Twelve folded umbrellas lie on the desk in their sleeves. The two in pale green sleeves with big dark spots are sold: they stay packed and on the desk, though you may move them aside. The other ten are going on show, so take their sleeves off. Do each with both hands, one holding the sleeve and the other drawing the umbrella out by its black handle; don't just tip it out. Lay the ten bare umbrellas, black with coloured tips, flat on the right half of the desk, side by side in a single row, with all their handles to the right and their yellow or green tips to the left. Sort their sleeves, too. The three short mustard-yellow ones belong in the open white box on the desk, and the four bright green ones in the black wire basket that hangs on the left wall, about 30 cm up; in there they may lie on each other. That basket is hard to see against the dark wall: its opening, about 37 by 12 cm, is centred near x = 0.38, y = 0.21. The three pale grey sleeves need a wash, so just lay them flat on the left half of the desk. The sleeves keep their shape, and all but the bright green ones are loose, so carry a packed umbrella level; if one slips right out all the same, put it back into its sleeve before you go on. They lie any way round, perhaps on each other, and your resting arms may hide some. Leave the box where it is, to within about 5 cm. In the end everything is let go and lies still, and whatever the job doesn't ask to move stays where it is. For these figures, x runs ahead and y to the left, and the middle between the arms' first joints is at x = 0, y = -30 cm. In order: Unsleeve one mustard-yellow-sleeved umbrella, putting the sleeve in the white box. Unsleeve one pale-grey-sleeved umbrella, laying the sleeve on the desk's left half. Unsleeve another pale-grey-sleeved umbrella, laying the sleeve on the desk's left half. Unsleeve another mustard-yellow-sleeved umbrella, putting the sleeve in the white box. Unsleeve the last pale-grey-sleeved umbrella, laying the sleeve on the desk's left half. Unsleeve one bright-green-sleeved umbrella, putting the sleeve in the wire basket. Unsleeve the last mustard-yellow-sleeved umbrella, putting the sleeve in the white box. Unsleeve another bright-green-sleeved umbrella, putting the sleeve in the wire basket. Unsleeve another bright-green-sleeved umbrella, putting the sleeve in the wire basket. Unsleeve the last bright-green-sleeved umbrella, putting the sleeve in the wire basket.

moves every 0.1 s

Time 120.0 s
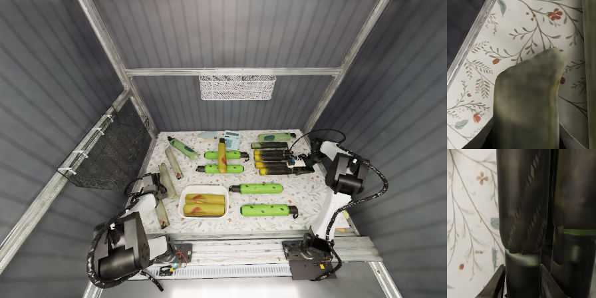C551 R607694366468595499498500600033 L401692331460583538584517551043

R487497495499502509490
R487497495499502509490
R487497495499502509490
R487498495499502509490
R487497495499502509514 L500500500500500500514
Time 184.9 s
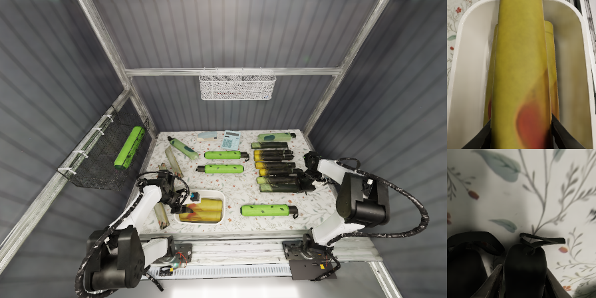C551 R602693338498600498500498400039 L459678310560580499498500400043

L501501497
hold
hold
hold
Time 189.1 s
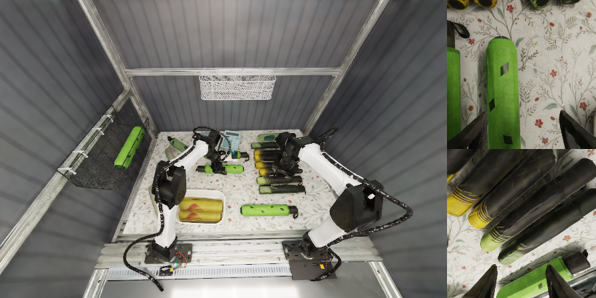C551 R570664346504600508579502439051 L500674362549587496497497400072

R492502502499490497500 L511504518502497505500
R494502501499491497500 L509504515501497505500
R496503500499493497500 L508503513501498504500
R496502501499493497500 L507503513501498504500
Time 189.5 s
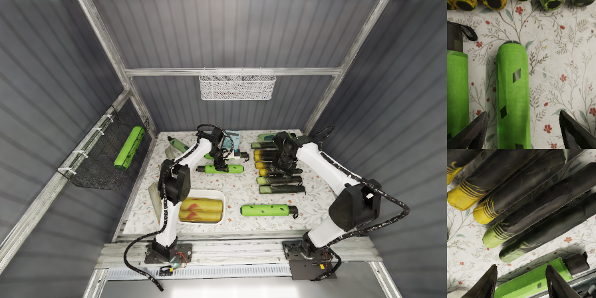C551 R568663346504600509583502444051 L503675366548588496498497400072

R496503501499494497500 L506503512501498504500
R495502501499494498500 L506504512502498504500
R496503501498494498500 L507504511502498504500
R497504501498495498500 L505503509502498503500
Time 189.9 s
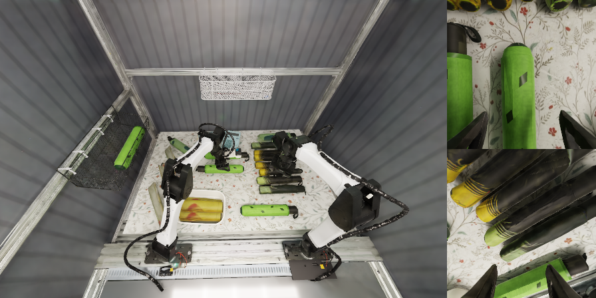C551 R567662347504599510585502447051 L504675368547588496498497400072

R498504501498496498500 L504502507502498503500
R498505500498497498500 L502502506502498503500
R498505500498497498500 L502501506502499503500
R499505500498497498500 L502501507502499503500
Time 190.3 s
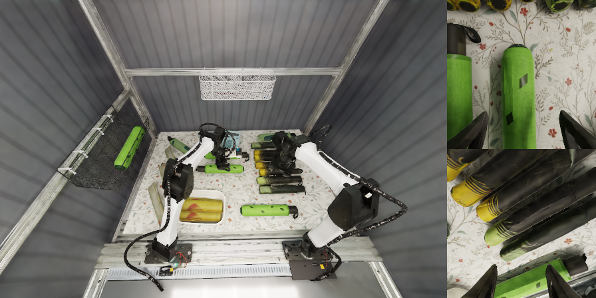C551 R566663347504599509586501449051 L505675368547588496498497400072

R499504500499498498500 L502501507502499503500
L501502505502499502500
L500502502
hold
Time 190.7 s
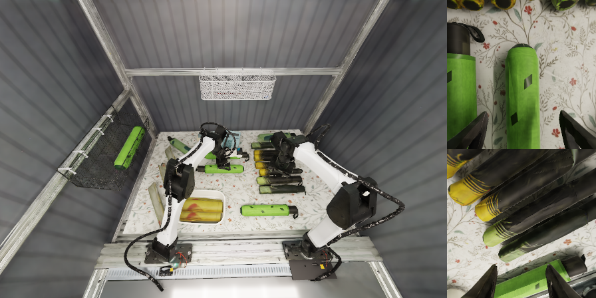C551 R566664347506599508587499450051 L505676369545589498499498400072

hold
hold
hold
L505508501
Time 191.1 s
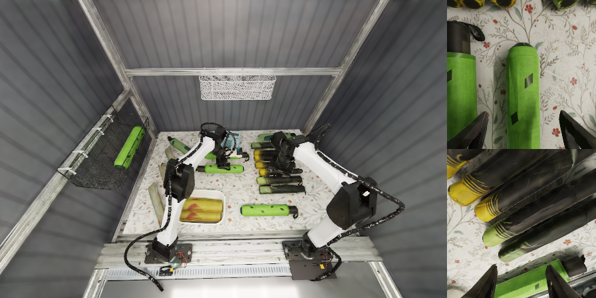C551 R566664347506599509587499450051 L505676370544590498499498400072

L509516501
L515530500
L518541499
L515538500
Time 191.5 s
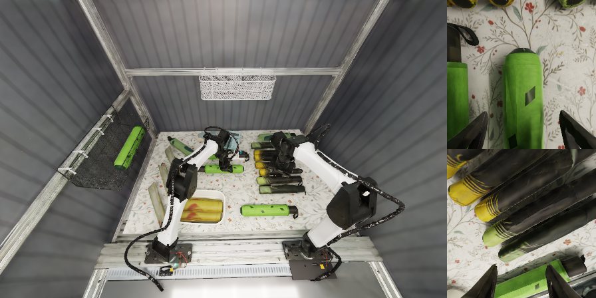C551 R566664347506599509587499450051 L509684369544590497499498400072

L512530502
L510521503
L507514504
L505512503
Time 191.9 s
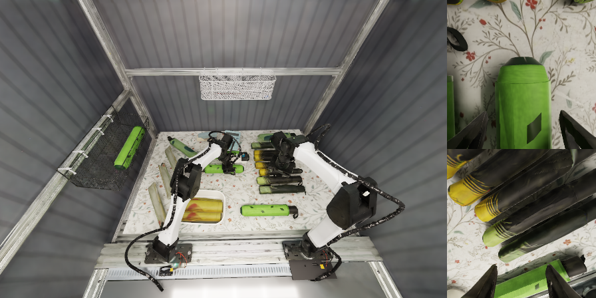C551 R566664347506599509587499450051 L512690370545589498499499400072

L503510501500499500488
L501508499499499500488
L500506498499500501493
L499505498
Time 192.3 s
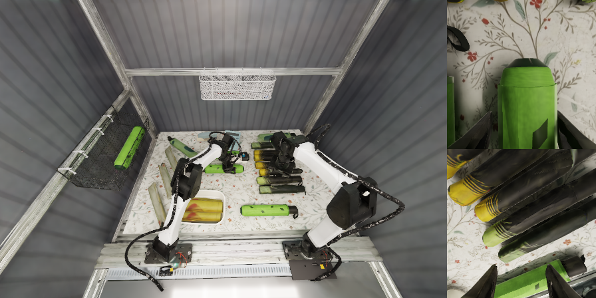C551 R566664347506599509587499450051 L513691370545589499500499400061

L499505498
L499504498
L499503498500500500460
L500503498500500500460
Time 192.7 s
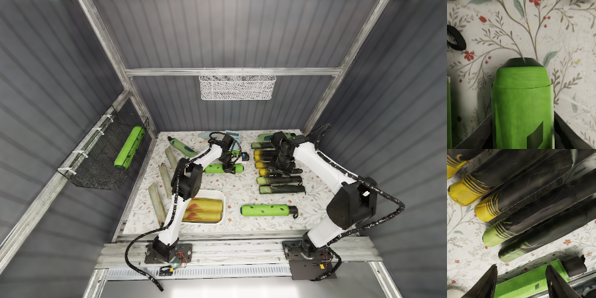C551 R566664347506599509587499450051 L513691370544590498500498400052

L499502499500500500460
L499502499500500500460
L499502499500500500460
R496499501500497500500 L499493499
R492497502500493500500 L500483499
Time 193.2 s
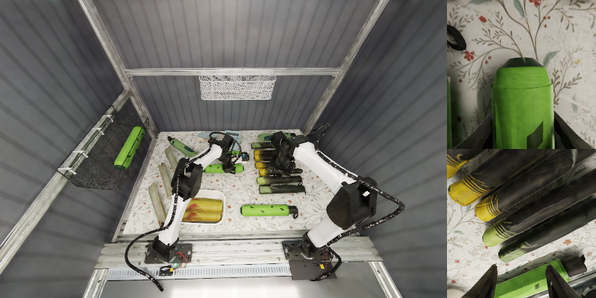C551 R566664347506599509587499451051 L513691370544590498500498400052

R489496502501491500505 L499469499
R489495504501490500505 L500454499
R490495505501491500500 L501442501
R490495506501491499500 L500434505503497498490
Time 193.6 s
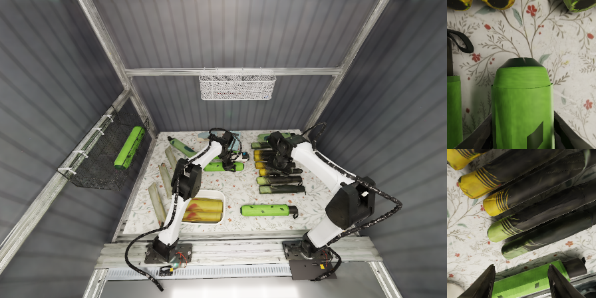C551 R562663347505599510591500459055 L513684370544590497500497400052

R489495505501490499500 L497435503501494499490
R490495504501490499500 L494440499499493500490
R489494504501489499500 L491450500497486500490
R488493505501488499500 L486462501496480500490
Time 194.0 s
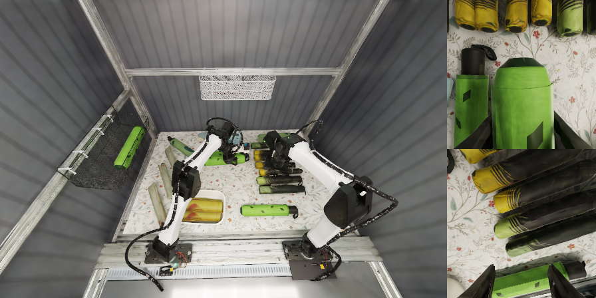C551 R559662348504599511595500468055 L513670372545589501507497400052

R486493506502487499500 L482474502494475500490
R485494506502486499500 L479473506495472499490
R485494506502486499500 L478466510498470497490
R485493507502485499500 L480456515503469496490
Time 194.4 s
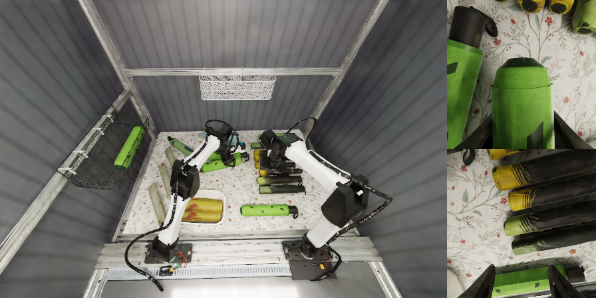C551 R554660349503599514598500481055 L508675371540592499532485406052

R485493507502485499500 L482451517505469494490
R486493506501485499500 L485451517506469494490
R485494506501485499500 L485456517506469493490
R485494505501486500500 L484460517505469494490
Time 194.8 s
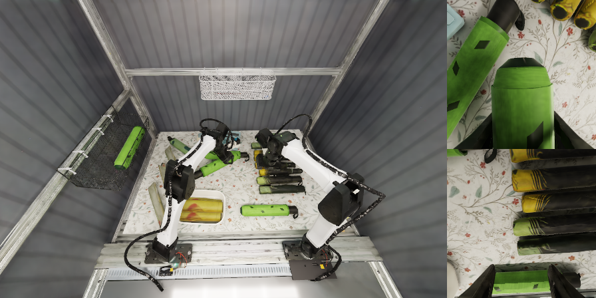C551 R549658350501599516600499495055 L504672374539592509557484419052

R484494505502485500500 L483461518505469493490
R484493505502485500500 L483459519506469493490
R483493506502485500505 L483458519506469493490
R483494506501485501505 L483456519507469492490
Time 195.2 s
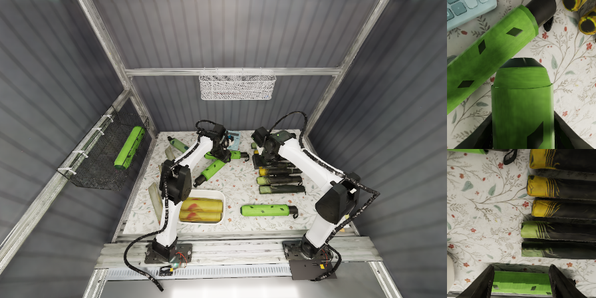C551 R544656352500598518600499509058 L499672376536592516577481439052

R483494505501485501500 L483456519507469492490
R483494505501485501500 L483457518507468492490
R481494504501485502500 L483457518508468492490
R480494504501485502500 L483457518508468492490
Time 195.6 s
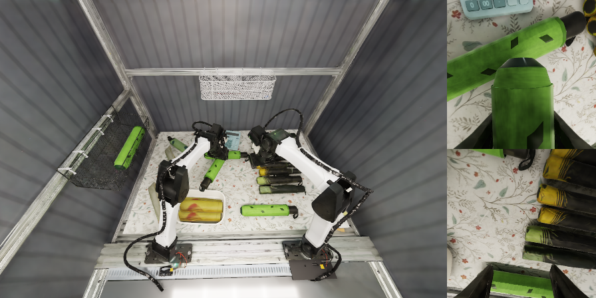C551 R540655353498598520597498522059 L495672379531592524591479463052

R480494504500485502500 L482457518509469491490
R480494504500485502500 L482456520510468491490
R480494504500485502500 L481456520510468491490
R480495503500484502500 L482456520511468491490
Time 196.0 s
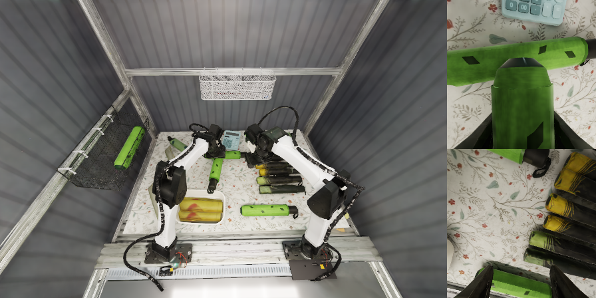C551 R535653354495598520594497535059 L491672381525591532597477490052

R480494503500484503500 L482455520511468491490
R480495502500484503500 L482455520512468491490
R480494503500484503500 L481454520512468491490
R479494502500484503500 L481455520513468491490
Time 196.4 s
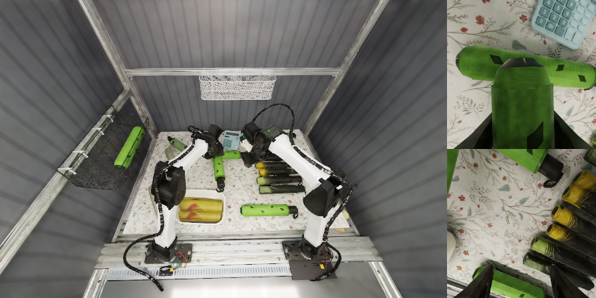C551 R531651356492598521588497548059 L487671384516591539595475517052

R479495503500484503505 L480454520513468491490
R479495502500484503505 L480454520514468491490
R479495502500484503500 L480453520514468491490
R479495502500484503500 L480453520515468492490
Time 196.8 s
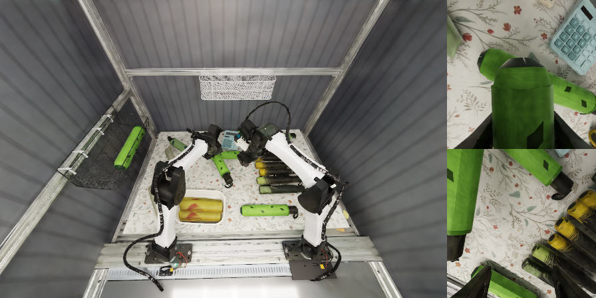C551 R526650357488597521580497560064 L482671387507590544586473542052

R480495501499485503500 L480454519515470492490
R483496501499487503500 L482454519515473493490
R485497500499488503500 L485455519515476493490
R486498499498489503500 L486455519515478494490
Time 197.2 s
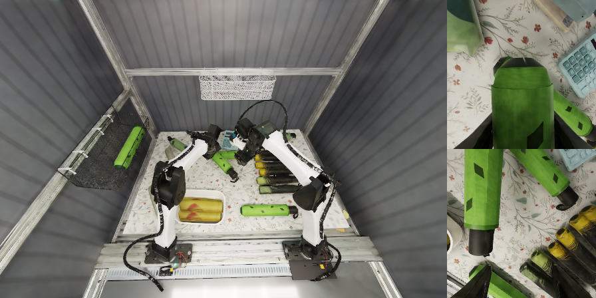C551 R522648358485597520573497569064 L478670388497588547574470560052

R485498499499489503500 L487455519515479494490
R484498500499490503500 L487456519515480495490
R486499499498491503500 L489460518513482495490
R489499499498493503500 L491464515512487496490
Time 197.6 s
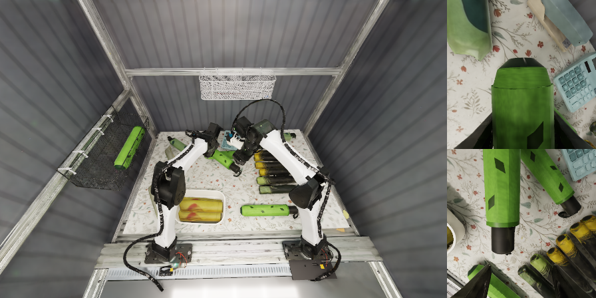C551 R519647359483597519567497574064 L476667390491586551563465569052

R493500498498495502500 L494467514510491497490
R495501498498497502500 L496470512509494497490
R494500499498498503500 L497470512509495498490
R494500499499498503500 L497470512509496497490
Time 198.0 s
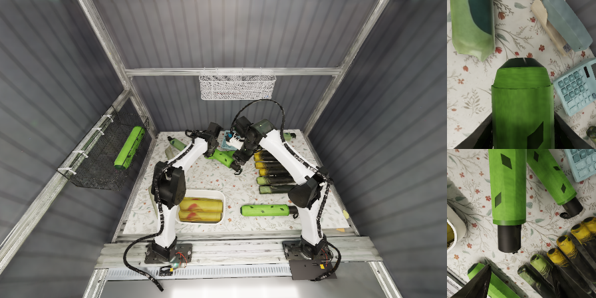C551 R519647358483597518566498575064 L475667390489585551561465572052

R495501500499499502500 L498469513510497498490
R496501500 L498472512509497498490
R497501501 L498478508507498498490
L498484505505499498490
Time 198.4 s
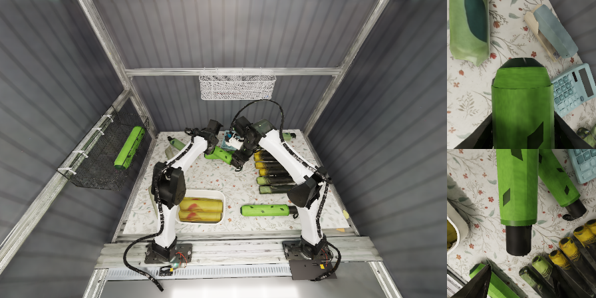C551 R518648358481597517565500576064 L475662393488583555558461571052

L498488503504499499490
L499489502503500499490
L501489501503500499490
L501490500
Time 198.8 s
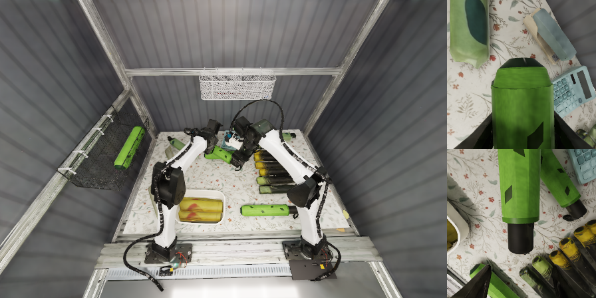C551 R517648358481597517565500576064 L474661394488582556558460571052

L501491500
L501494500
hold
L501503500
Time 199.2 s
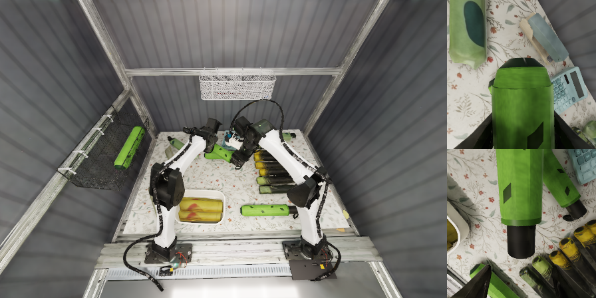C551 R517648358481597517565500576064 L474658394489581558557458570052

L501504500
L501504500
L501504500
L501504500
L501504500
L501504500
L501504500
L501503500
R497506502 L501503500
R493512505500499500500 L501503500
R489524507 L501503500
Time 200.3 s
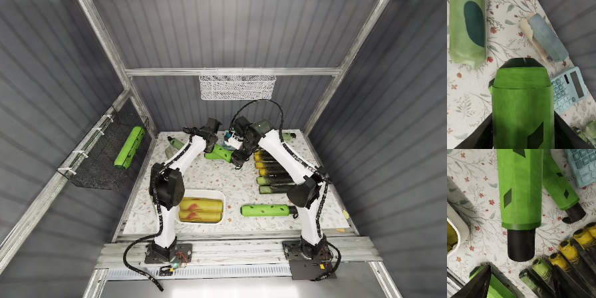C551 R516648359480596518564499576064 L474658394489581558557457570052

R487536509 L501503500
R489537508 L501504500
R491530508 L500504499
R494519506 L500504499
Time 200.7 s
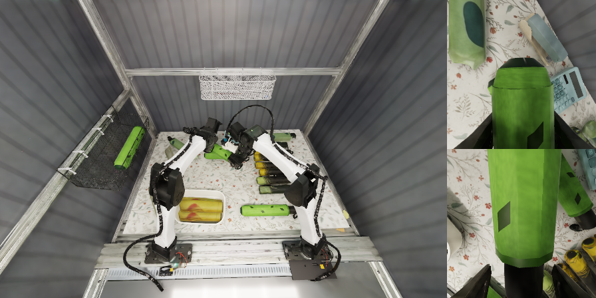C551 R513658361481597516564500577064 L474658394489581558557457570052

R496512504 L500504499
R498508502500500500484 L500504499
R500507500499500500484 L500504499
R501507499499500499491 L500504499
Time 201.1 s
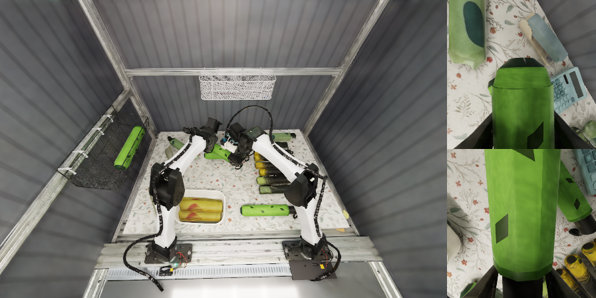C551 R512659362479596518564499577049 L474658394489581558557457570052

R502507498 L500504499
R502507498 L500503499
R502507497 L500502499
R502505498499500499460
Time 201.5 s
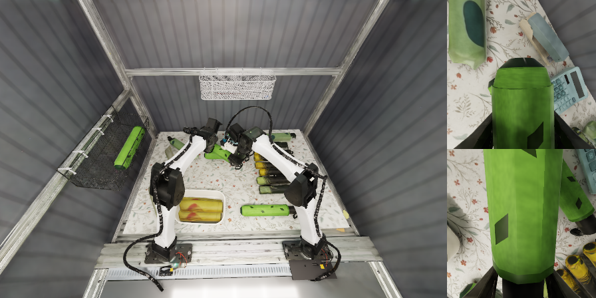C551 R512660362480596517564499577045 L474659394489581558558458570052

R501503498499500499460
R500500499499500500460
R500500499499500500460
R500499499499500500460
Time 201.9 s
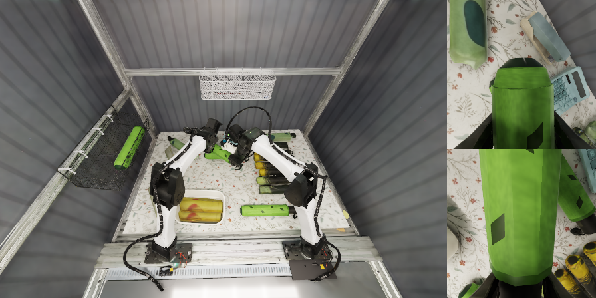C551 R512660362480597517564499577041 L474659394489581557558458570052

R506500494 L498500501
R512500489 L497500502
R523500480 L493499506
R534496473 L489497510
R543493466 L482494516
